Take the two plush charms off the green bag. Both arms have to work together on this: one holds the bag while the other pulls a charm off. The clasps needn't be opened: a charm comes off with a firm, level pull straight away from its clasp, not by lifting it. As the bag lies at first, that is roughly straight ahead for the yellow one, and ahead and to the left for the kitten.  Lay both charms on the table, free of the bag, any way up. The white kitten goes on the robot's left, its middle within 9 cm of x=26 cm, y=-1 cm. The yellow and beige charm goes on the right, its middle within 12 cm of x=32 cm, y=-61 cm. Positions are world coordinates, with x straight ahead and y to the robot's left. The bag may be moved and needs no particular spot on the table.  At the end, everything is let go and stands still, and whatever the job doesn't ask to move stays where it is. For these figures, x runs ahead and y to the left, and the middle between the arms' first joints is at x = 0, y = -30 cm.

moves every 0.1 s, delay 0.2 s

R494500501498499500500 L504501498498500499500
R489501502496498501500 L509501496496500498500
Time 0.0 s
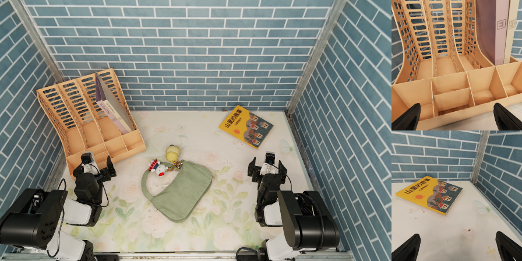C551 R576699369527519594596489475093 L402696365476518595597507523093

R475501505492497502500 L519502490492499495494
R465499509489496502500 L527502486488498492494
R469501508488497502500 L522506487487496492500
R471508505484499502500 L519511486484494492493
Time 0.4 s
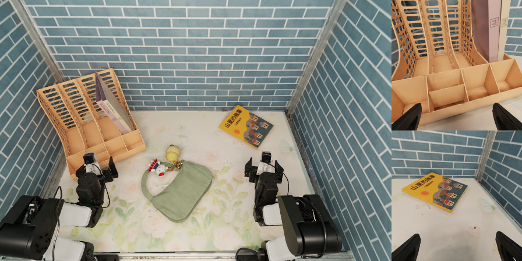C551 R572700370524522594597488478093 L405696364478521595597507521091

R470515503481499502500 L519518483480493492493
R465514504481498502500 L522517481480494492500
R464511504481498502500 L523512480480494491494
R465511503480498502500 L522513478480493491494
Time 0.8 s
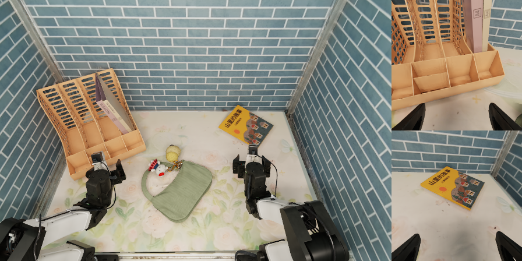C551 R557699374515535593599489488093 L417695360482535592598500519081

R466512503480498502500 L521513478480492492500
R465516502479498501500 L522512477480492492494
R464517501479498501500 L521511476480492493494
R464516500480498501500 L520511476481492493500
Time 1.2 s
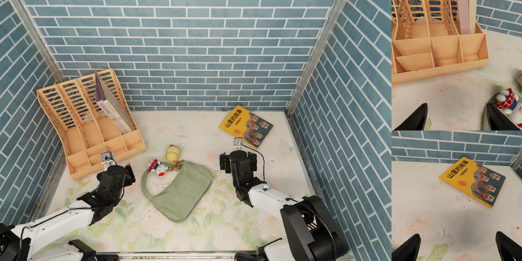C551 R543699377508549587599491496093 L428697356486552584598493520074

R463513501480497501500 L520511475481492493494
R462512501480497501500 L521510475481493493494
R462511501480496501500 L523509477482494493500
R461512499480495502500 L525508476482494492494
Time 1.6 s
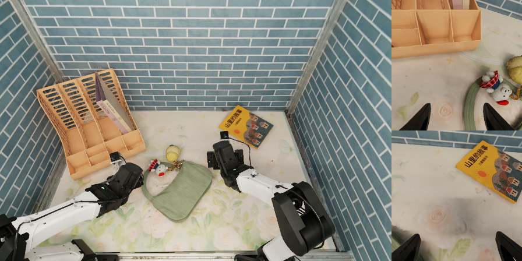C551 R530702380503563577600492503093 L438698351489567573596489525066

R460513498479495502500 L526508476481494492494
R461513497480495502500 L526507476481495492500
R459512497479494502500 L527507476481495492493
R459512496479494501500 L527507475481496492493
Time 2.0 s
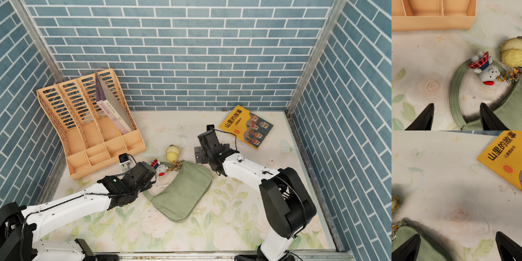C551 R516703383497575566599496509093 L447700346494579561595485529059

R460511497479494501500 L527507476481496492500
R460512495479494501500 L528506476481496492494
R461514493478494501500 L529505475481496492494
R462513493478494500500 L529505475481496493500
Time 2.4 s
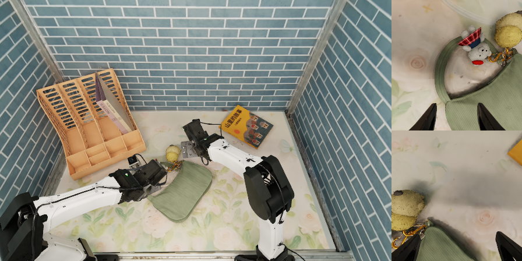C551 R502705386490584553599501516093 L457702341501588547592481534051

R461513492478494500500 L531505474480497492494
R461513491477493500500 L534505473479496491494
R471514487480494499500 L528504475481497493500
R481514484482496498500 L528510475480497495495
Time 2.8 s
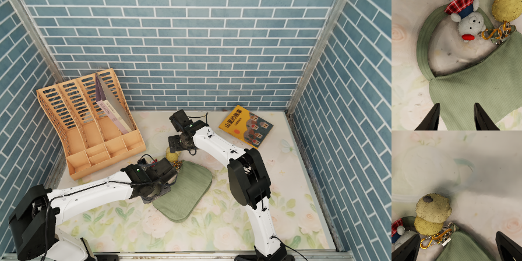C551 R489706389485590541598507521093 L467703336508594534590479538044

R491514481484497497500 L528516475478496498495
R494510485487498497500 L522516478481497500500
R498509487491499497500 L512525482482497505500
R501510487493499497500 L502531485483497510500
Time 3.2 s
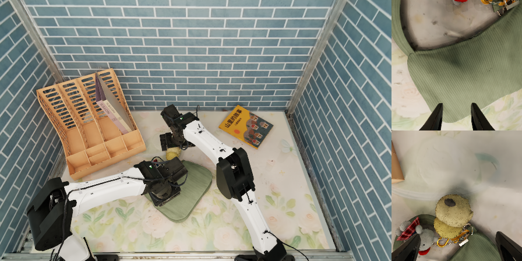C551 R479707389481594527596512525093 L479706331516597516587479544037

R502510488494499497500 L495537488485498514500
R501509490495499498500 L490538488486498515500
R501508491495499498500 L488523489490499512500
R500508492496499498500 L485521488492499511500
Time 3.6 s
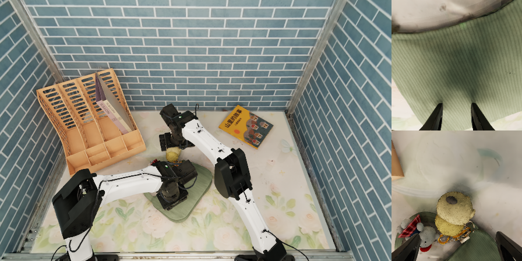C551 R479708388482595524596512525093 L482717328509600502588491547037

R501508492496500498500 L482526485492499511500
R500508493496500498500 L480531484491499512500
R500508493497500498500 L479530483491499512500
R500508493497500498500 L477532482491499513500
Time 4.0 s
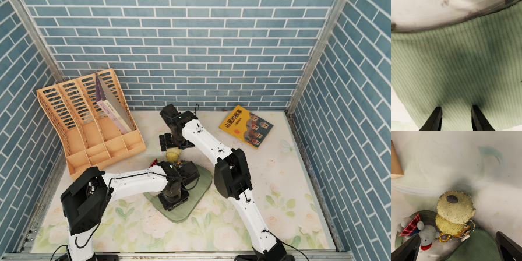C551 R479708387482596523596512525093 L482719328506600500588495547037

R500507494497499498500 L476534481490499513500
R500507494497499498500 L475536480490499514500
R500507494497499498500 L474539479489499514500
R500507493497499498500 L473541479489499515500
R500507494497499498500 L472544478488499516500
R500507494497499498500 L471545478488499516500
R499507493497499498500 L471544478488499516500
R499507493497499498500 L472544478489499515500
R499507493497499498500 L472543478489499515500
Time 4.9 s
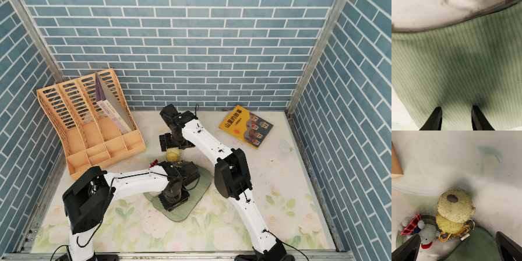C551 R479708387482596523596512525093 L482720328505600499588496547037

R500507493497499498500 L471544478488499515500
R500507494496499499500 L471544478488499515500
R500507494497500499500 L471544478489499515500
R500507495497500499500 L471544478489499516500
R500507496 L471543478489499516500
R500507496 L471543478489499515500
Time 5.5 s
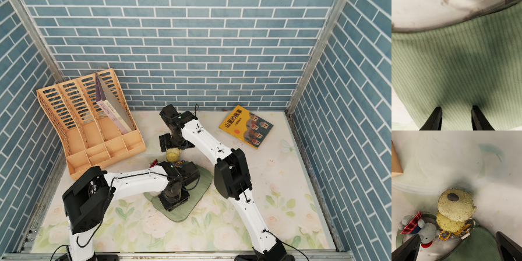C551 R479708387482596522596512525093 L482720328505600499588496547037

R500507496 L472543478489499515500
R500507496 L472544478489499515500
R501507496 L472543478489499515500
R501506496 L471544478488499515500
R500505497 L471544478488499515500
R501505497 L472543478489499515500
R500504497 L471544478489499516500
R500503498 L471543478489499516500
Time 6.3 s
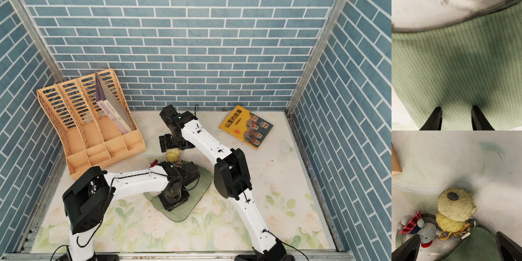C551 R479709386483596521596512525093 L482720328505600499588496547037

R500503498 L471543478489499515500
R500503498 L471544478489499515500
R500503498 L471544478488499515500
R500503498 L472544478488499515500
R500502498 L471544478489499515500
R500502498 L472543478489499516500
R500502498 L471543478489499516500
R500502499 L471543478489499515500
R497511500 L472543478489499515500
R493521502499500499500 L472543479488499515500
R491530505 L473543479488499516500
R491535507499500499500 L473543480488499516500
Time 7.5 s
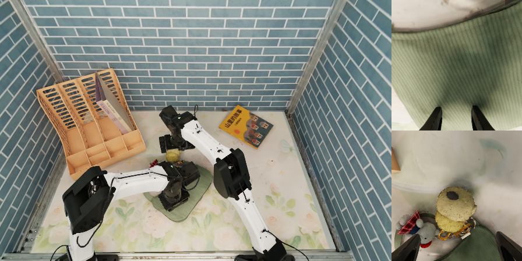C551 R479710386483596520596512525093 L482720328505600499588496547037

R492533509 L474543480489499515500
R493529510 L474542481489499515500
R493524511 L475543481489499515500
R494524510 L475543482489499515500
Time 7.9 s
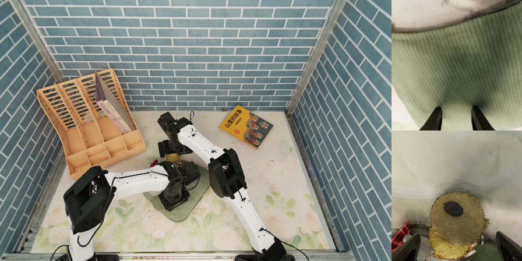C551 R477721387485597518596510525093 L482720328504600498588497547037

R495520508 L475543481489499515500
R497516506 L475542482489499515500
R498509504500500500495 L475542482489499514500
R499504503500500500495 L475542482489499514500
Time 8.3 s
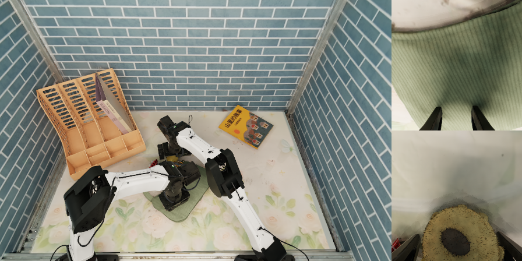C551 R475728389485597518596511525093 L482720328504600498588498547037

R499503503500500500491 L475543481489499514500
R500503502500500500491 L475543481489499514500
R501503501500500500491 L475543481490499514500
R500502501500500500491 L475543481490499514500
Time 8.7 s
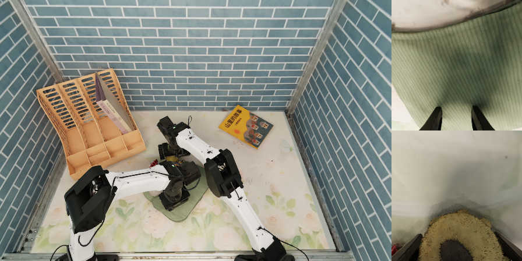C551 R474729389485597519596511525084 L482720328503600498588498547037

R501503501500500500491 L476543481490499514500
R501503501500500500491 L476543482489499514500
R500502501500500500491 L476543482489499514500
R500502501500500500491 L475543482489499514500
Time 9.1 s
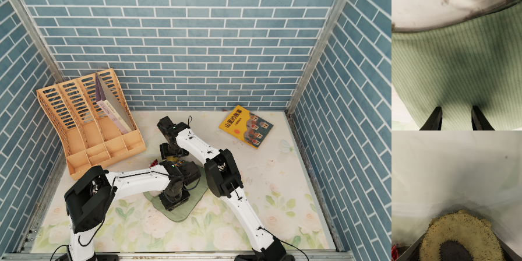C551 R474729389485597519596511525072 L482720328503600498588498547037

R500502501500500500491 L475543481490499514500
R499502501500500501491 L475543481490499514500
R499502501500499501491 L475543481490499514500
R499502501500499501495 L476543482489499514500
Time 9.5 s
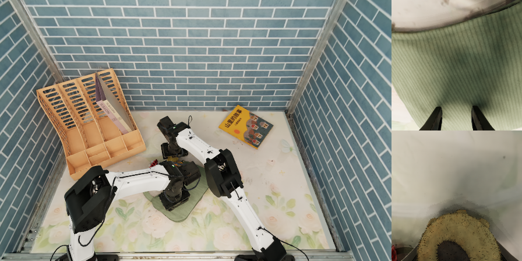C551 R475729389485597519596510524063 L482720328503600498588498547037

R499502501500499501495 L476543482489499514500
R497502507502500502495 L477543479490499514500
R495501513505500503506 L477543476490499514500
R492500519507500505500 L478543473490499514500
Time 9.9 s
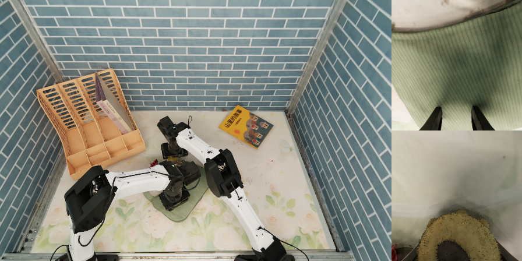C551 R475729389485597519596510524063 L482720328503600498588498547037

R490500525510500506500 L480543471489499514500
R488499532513500508500 L479543472489499514500
R484498537515500509500 L479543472489499514500
R482497542517500510500 L479543472489500514500
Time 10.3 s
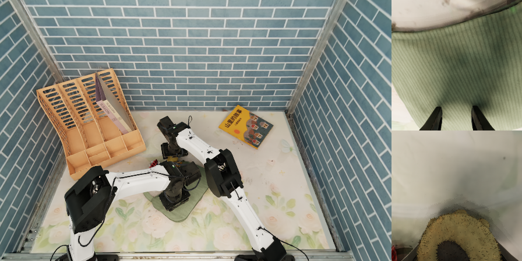C551 R475729390485597519596510525063 L482720328503600499588498548037

R481497544518501511500 L478543472489500514500
R491493535515501508500 L478543472488500514500
R498488531513501506500 L478543472488500513500
R506480521509501503500 L478543472488500513500
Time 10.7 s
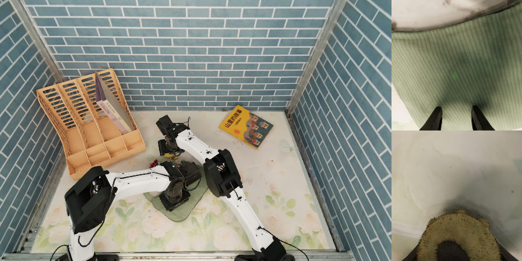C551 R469728398476592531595516527063 L482720328502600499587498549037

R512473514507501501500 L478543472488500513500
R514467510505501501500 L478543472488500514500
R514462508505501501500 L478543472488500514500
R512463508506501501500 L478543472488500514500
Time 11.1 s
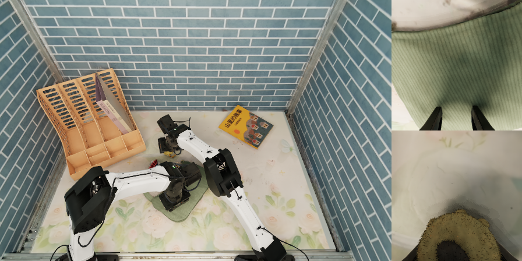C551 R468728401474590535595517528063 L482720328503600500587498549037

R511460507506501501500 L478543472488500513500
R510460507506501502500 L478543472488500513500
R509460507506501502500 L478543472488500514500
R510460507506501501500 L478543472488500514500
